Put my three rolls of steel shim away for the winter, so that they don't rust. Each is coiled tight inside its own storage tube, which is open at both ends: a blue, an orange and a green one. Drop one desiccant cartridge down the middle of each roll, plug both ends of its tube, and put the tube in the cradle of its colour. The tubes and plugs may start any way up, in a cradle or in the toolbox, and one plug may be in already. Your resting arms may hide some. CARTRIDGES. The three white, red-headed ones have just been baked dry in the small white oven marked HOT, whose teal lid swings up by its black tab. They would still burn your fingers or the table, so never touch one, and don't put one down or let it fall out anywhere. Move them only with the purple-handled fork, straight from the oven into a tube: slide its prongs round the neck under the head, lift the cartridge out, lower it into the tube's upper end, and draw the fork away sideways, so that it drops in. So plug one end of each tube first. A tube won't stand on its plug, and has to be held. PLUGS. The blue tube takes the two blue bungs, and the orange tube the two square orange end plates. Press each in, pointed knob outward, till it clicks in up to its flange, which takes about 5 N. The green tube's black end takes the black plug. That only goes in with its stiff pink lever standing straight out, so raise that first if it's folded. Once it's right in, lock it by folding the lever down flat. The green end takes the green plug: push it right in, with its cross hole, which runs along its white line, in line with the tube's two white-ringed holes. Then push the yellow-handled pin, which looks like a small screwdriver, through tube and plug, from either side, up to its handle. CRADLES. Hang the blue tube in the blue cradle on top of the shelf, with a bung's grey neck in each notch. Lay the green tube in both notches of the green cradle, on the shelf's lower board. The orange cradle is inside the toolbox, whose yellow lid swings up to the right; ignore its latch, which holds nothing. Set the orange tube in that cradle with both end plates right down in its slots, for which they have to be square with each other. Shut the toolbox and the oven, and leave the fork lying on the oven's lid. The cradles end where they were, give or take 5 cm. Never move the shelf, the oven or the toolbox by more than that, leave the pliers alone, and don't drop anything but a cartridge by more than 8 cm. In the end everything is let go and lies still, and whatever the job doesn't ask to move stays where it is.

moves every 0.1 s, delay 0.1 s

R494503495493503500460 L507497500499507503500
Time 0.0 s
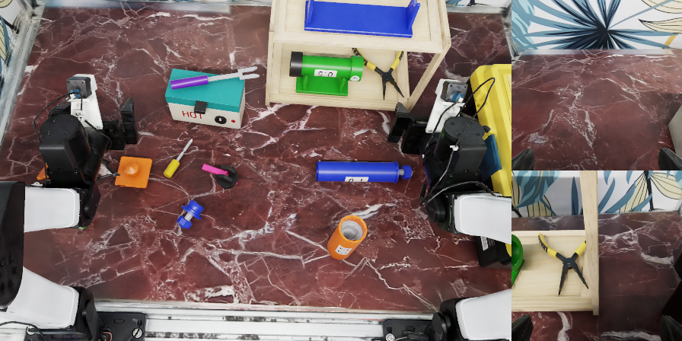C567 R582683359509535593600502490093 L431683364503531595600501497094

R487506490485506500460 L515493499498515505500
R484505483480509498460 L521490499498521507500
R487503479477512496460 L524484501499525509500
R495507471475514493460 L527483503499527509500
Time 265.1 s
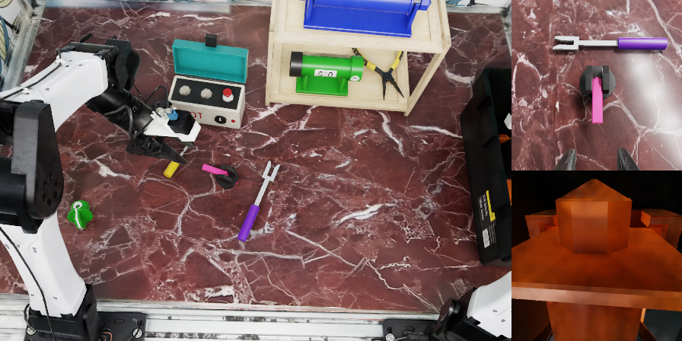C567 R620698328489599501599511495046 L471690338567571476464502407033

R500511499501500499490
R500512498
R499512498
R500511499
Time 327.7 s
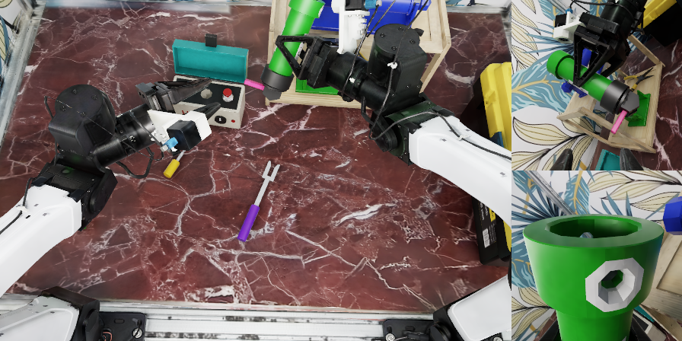C567 R514644366425513565557562554040 L487645341584508554530576442038

R494528496513491492490 L500537485471486498500
R495525496512492493490 L500539483472485498500
R495524496512492493490 L499539482472484498500
R495524495511493493490 L499540480473483498500
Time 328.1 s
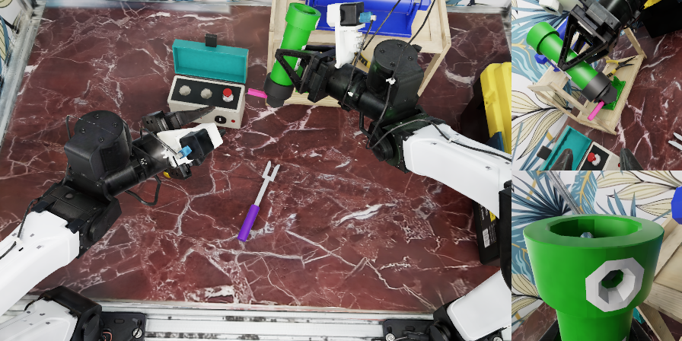C567 R514649365422509562557551564040 L488654334577522560539559429038

R495526495510493493490 L497540480473482499500
R496526495510493493490 L497540480474480499500
R496527496510493493490 L496540480475479499500
R496527496509494493490 L496541479477477498500
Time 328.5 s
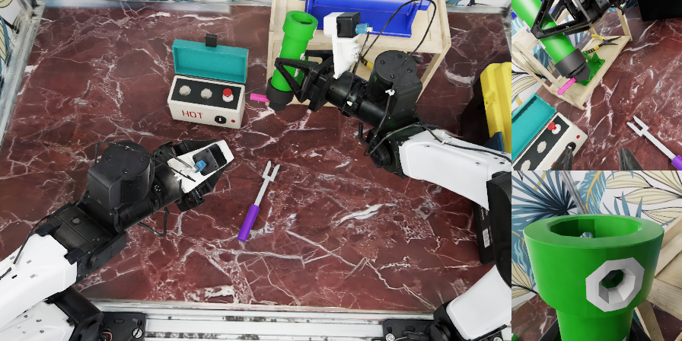C567 R514652364420505560557540572040 L489664325568537563549540423038

R496527495509494493490 L495541479478476498500
R496527495509494493490 L497540479481474497500
R496528495509493494490 L499538480483472495500
R497529495509494494490 L500535484487473495500
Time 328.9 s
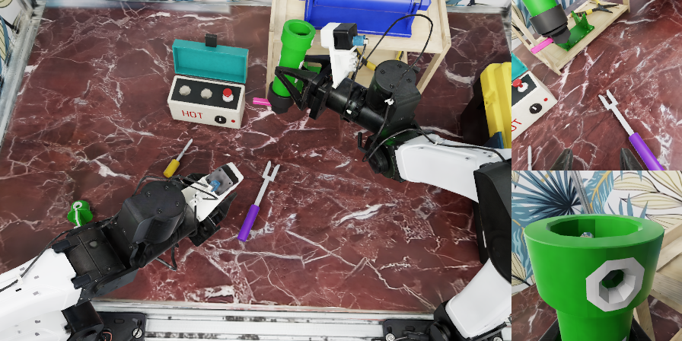C567 R514655363419503558556529578040 L490676315557550565563524426038

R497529494509494493490 L499531488490474494500
R497529494510494493490 L498523493494476493500
R497528494511494493490 L501519493497479492500
R497533493514493492490 L503517493498482491500
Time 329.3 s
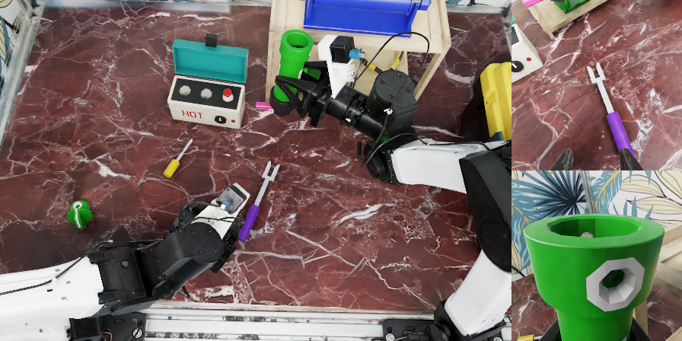C567 R514659362417500555555517582040 L492686308545557569577515438038

R497537492516493491490 L506517492499483491500
R497531492511494493490 L506516492500485490500
R497523493506495495490 L506514493501487490500
R497514495503496496490 L504511495502488490500
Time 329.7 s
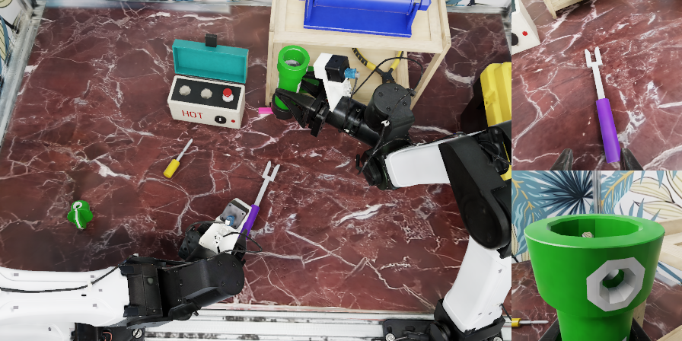C567 R514665361415497552552503585040 L493692304539556573585510447038

R497514497501497497490 L503508497502490492500
R498517498498498497490 L503507497502492493500
R498518498497498497490 L502507498502493494500
R498518499496498497490 L501508497502494496500
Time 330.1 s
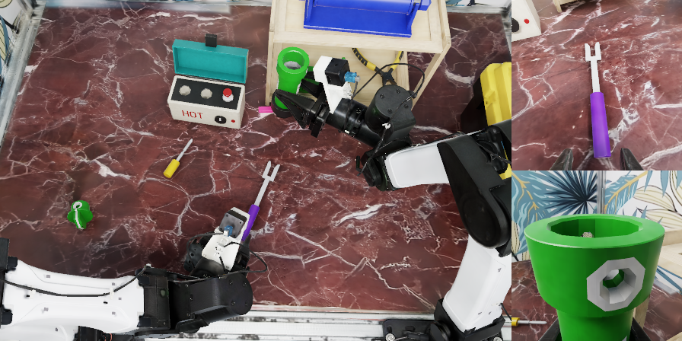C567 R514665360414496551551498586040 L494695301537553576589504454038

R499514499496499498490 L501509497501495497500
R499509499497499498490 L501509497501496497500
R500506500 L500507498501496498500
R500505500 L500505499501497499500
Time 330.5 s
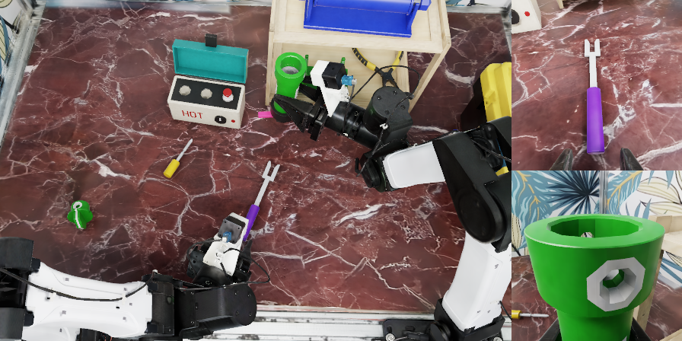C567 R513668360413498549549499587040 L495697300536552578591500457038

R500503500 L499504500
L499503501
L499504501
L499504501
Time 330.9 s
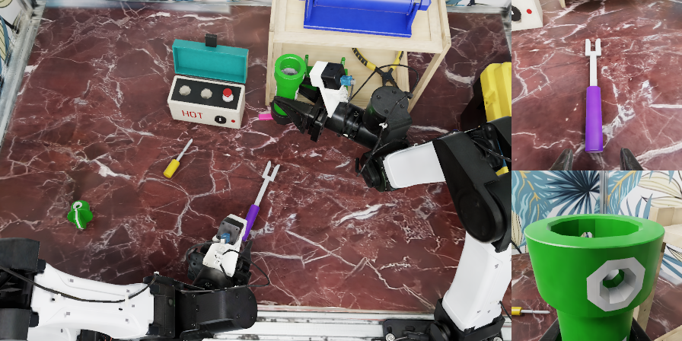C567 R513669360413500549549500587040 L495697300536551578591499459038

L500503501
hold
hold
hold
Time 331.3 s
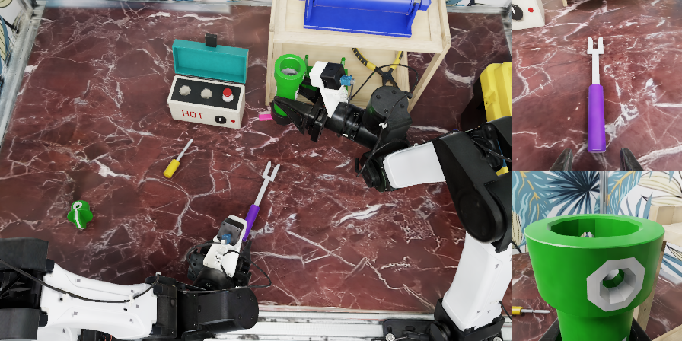C567 R513669360413500549549500587040 L495698300535551579592500460038

hold
L504504510499500501500
L506507518499499501500
L509508522498499501500
L512505521
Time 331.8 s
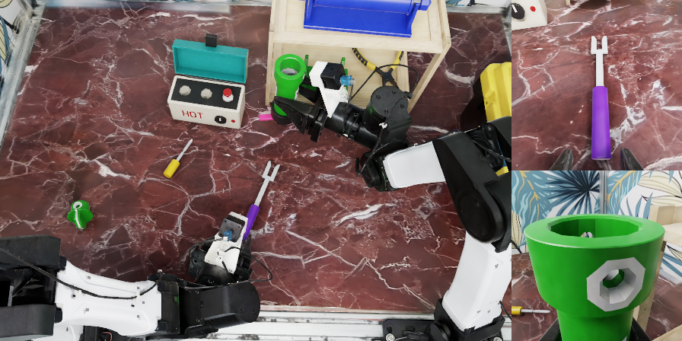C567 R513669360413500549549500587040 L494701303532552580592503462038

L515499513498502497500
L514499510498503497500
L513501509498503498500
L511503510498502498500
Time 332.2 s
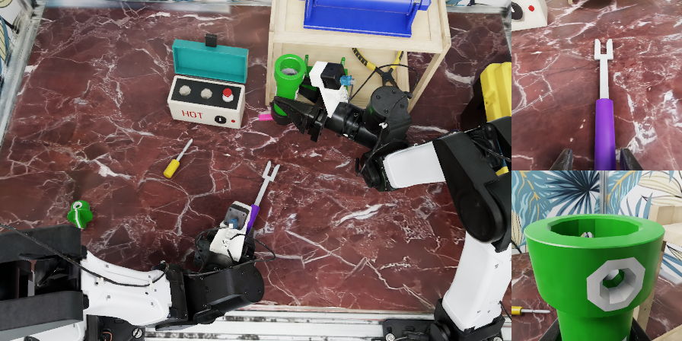C567 R513669360413500549549500587040 L496702307531552580593502463038

L511503509499503498500
L510501507499503498500
L511501508499502498500
L510501508499502498500
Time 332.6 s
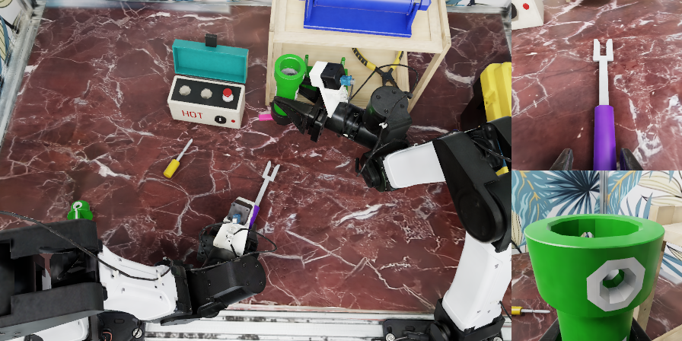C567 R513669360413500549549500587040 L497704309531553579593503462038

L510501507499502498500
L508500505499502498500
L508498504499502498500
L507498503499502498500
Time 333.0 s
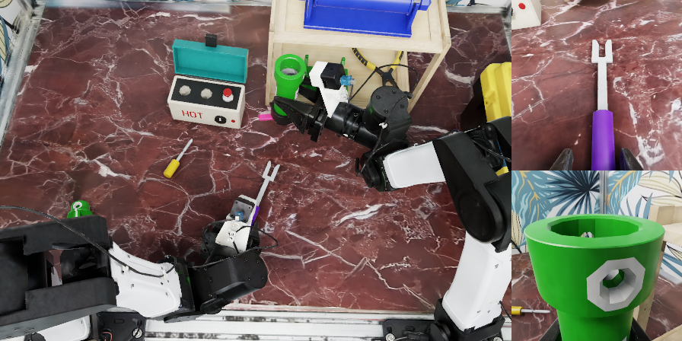C567 R513669360413500549549500587040 L498705311531552579593503462038

L506498503
L506498503
L505499502
L504499501499501499462
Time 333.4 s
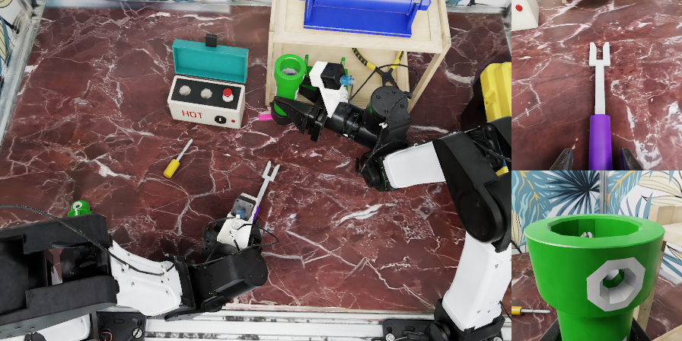C567 R513669360413500549549500587040 L499704311532553579592502462038

L502500500499501499462
L500501500499500500484
L499500500500500500485
L499500500500500500485
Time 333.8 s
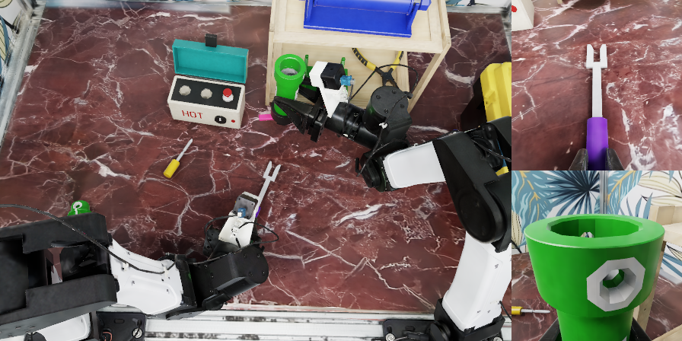C567 R513669360413500549549500587040 L500704311533553578592500461016

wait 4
R503502500 L499495499
R505505499 L499489499
R505505499 L499482499
R504505499 L500475499
R502506499 L497468499499502503490
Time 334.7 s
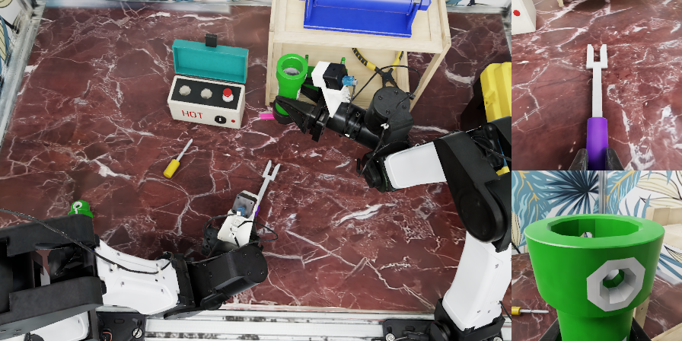C567 R514669360413499550550499587040 L500701311534553578592500460016

R501506499 L491464498497504506490
R501506499 L476473501494507510490
R501507499 L462486504491509514490
R501507499 L463501502490509516490
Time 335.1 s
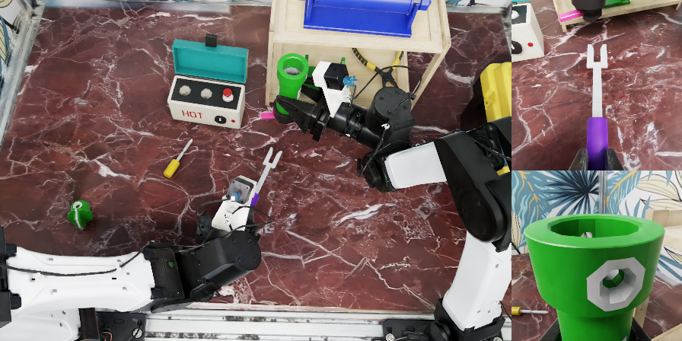C567 R514669360413498550550499587040 L497688313536553576591499458016

R501507499 L464511502489508513490
R500506499 L464515505489506509490
R500503500 L460513511489504505490
L474509505492504503490
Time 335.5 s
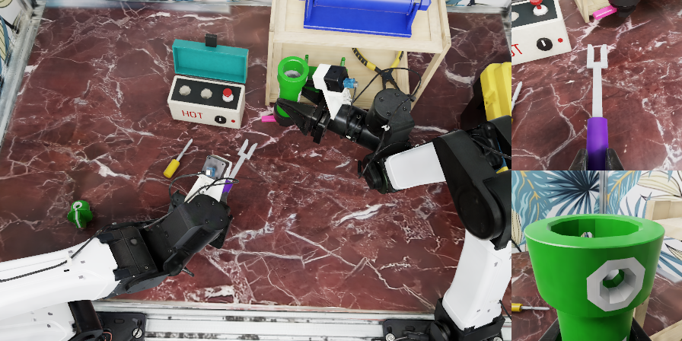C567 R515670360413499549549500587040 L485688319532563571590503457016

L481499504496506500490
L482492507500506498490
L475484515502503495490
L477476515506504496490
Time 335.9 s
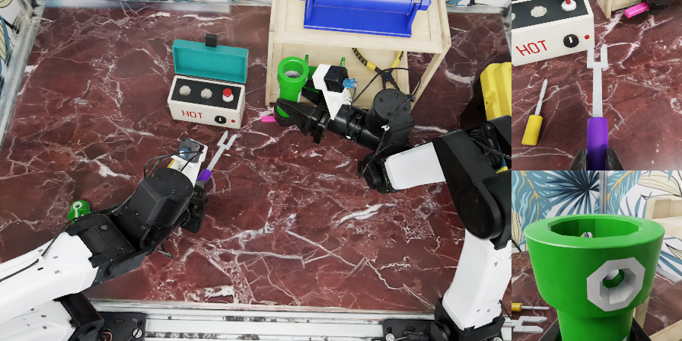C567 R515670360413500549549500587040 L476686324532564570591500458016

L483472512508506497490
L489471508509508498490
L494477508509507498490
L499482508508507499490
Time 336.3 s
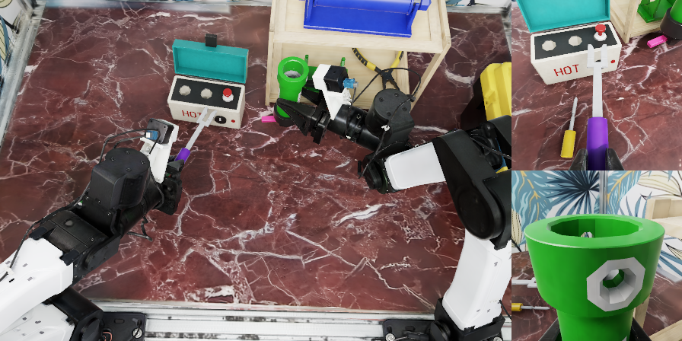C567 R515670360413500549549500587040 L467678330535557574591500458016

L504490507506506499490
L507493507505505498490
L508497507504503498490
L507500507504502498490
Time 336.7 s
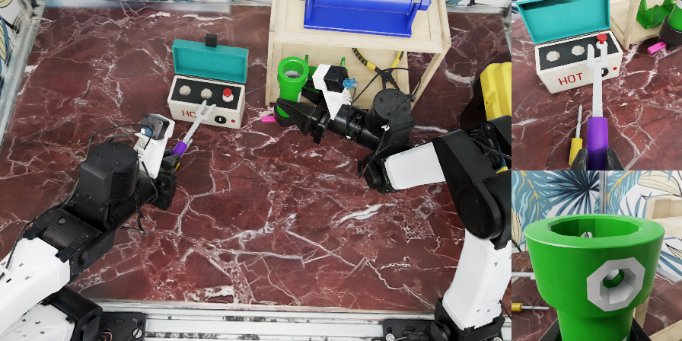C567 R515670360413500549549500587040 L467677332537555574589501455016

L506501507504501498490
L505502507504501498490
L505503507503501498490
L505503507503501498490
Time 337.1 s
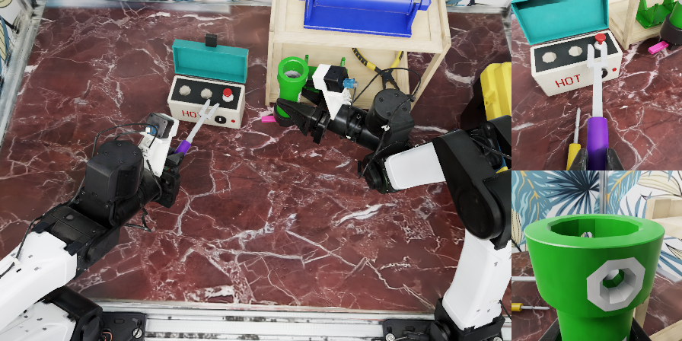C567 R515670360413500549549500587040 L468679334538555575589502454016

L505502506503501498490
L505503506503501498490
L504500505503501498490
L504501505503501498490
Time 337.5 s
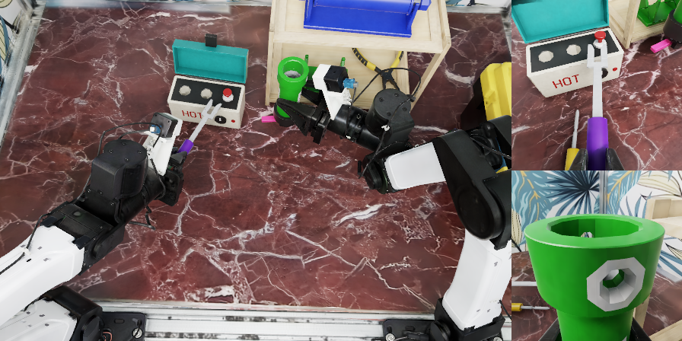C567 R515670360413500549549500587040 L469682335538555574589502454016

L504501505503501498490
L504501504503501498490
L504502504503501498490
L504501504503501498490
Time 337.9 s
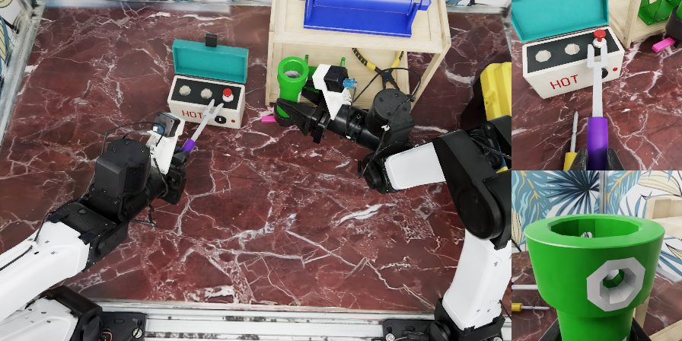C567 R515670360413500549549500587040 L470683336538555574589502454016

L503500504503500498490
L503499502503500498490
L502497502503500498490
L502497501
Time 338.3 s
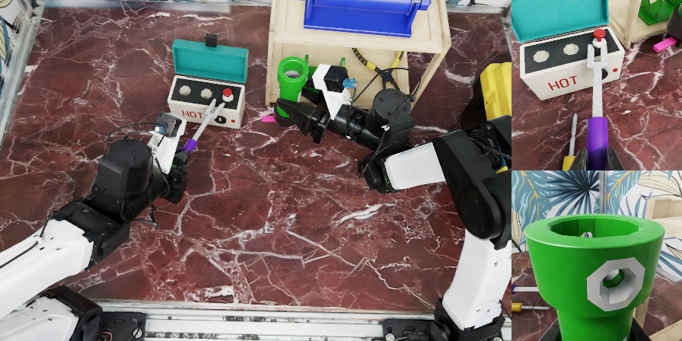C567 R515670360413500549549500587040 L470684337538554575589502453016

L502497500
L502498500
L502498500
L502498500
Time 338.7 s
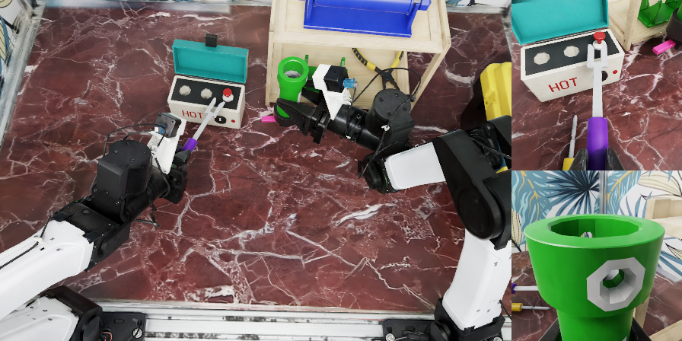C567 R515670360413500549549500587040 L470684337539553575589502454016

hold
hold
hold
hold
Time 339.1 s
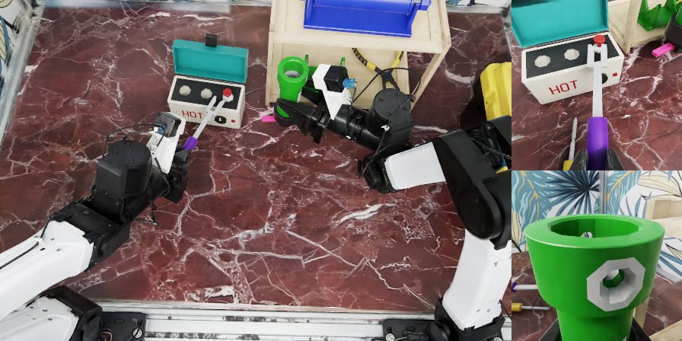C567 R515670360413499549549500587040 L470684338539552576589502454016

L501503502
L504506504499501500490
L503506504
L503506504
L504503506
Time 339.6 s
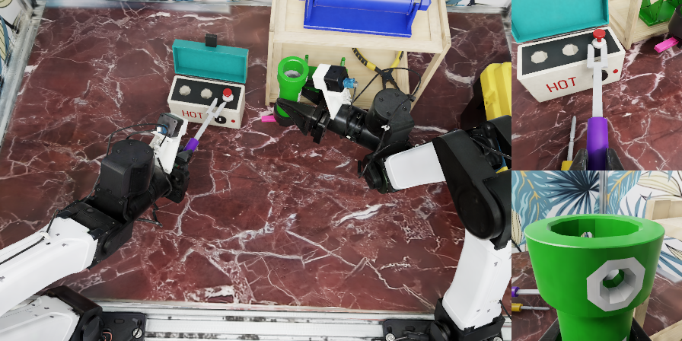C567 R515670360413499549549500587040 L471686338539554575589502453016

L505503506
L505505506
L504503507
L504502506
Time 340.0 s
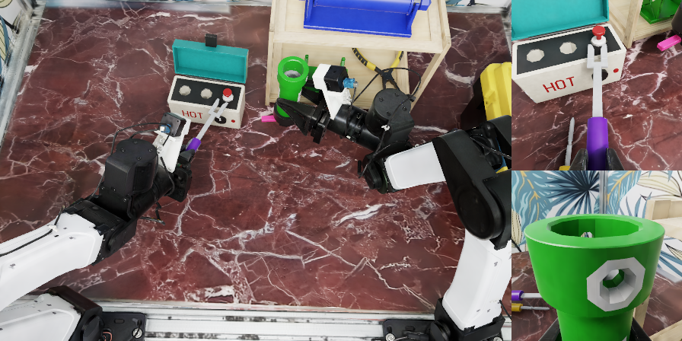C567 R515670360413499549549500587040 L471688339539554575589501453016

L503500505
L503498503
L502498502
L502499501
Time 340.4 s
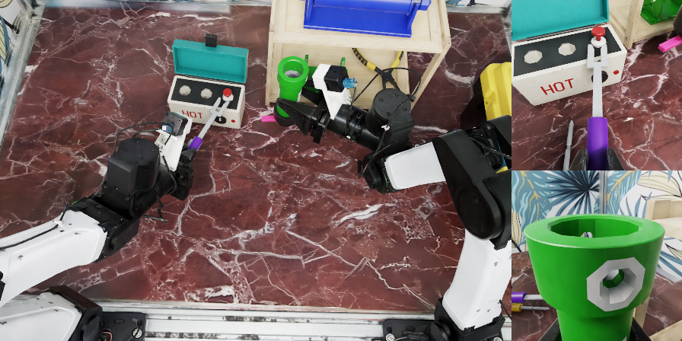C567 R515670360413499549549500587040 L472688340539553575588501453016

L502499501
hold
hold
hold
